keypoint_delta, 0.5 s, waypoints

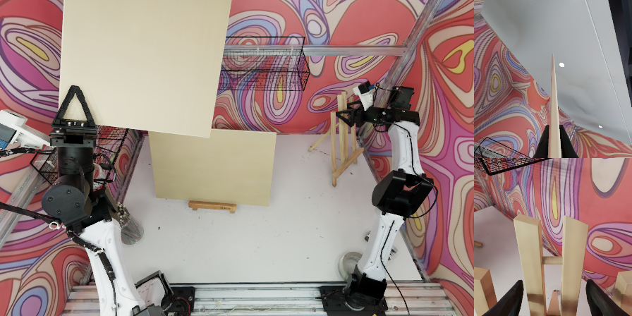R 403 582 713, -65 34 68, 72 1 69, 66. L -294 252 359, 13 -77 63, 50 -49 -71, 8. Camera 879, -1 77 64, 100 1 0

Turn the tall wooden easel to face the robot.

R495498505532498532471496472 L500500500496504506504496495
